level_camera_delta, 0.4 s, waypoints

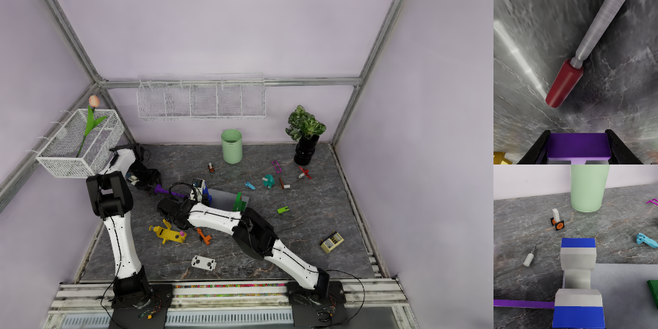R -180 782 469, 21 47 86, 97 -1 -23, 14. L -426 846 542, 24 97 -8, 25 2 97, 50. Camera 878, 0 77 63, 100 0 0

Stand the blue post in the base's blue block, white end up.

R499503501498500502486 L498499500501499500489
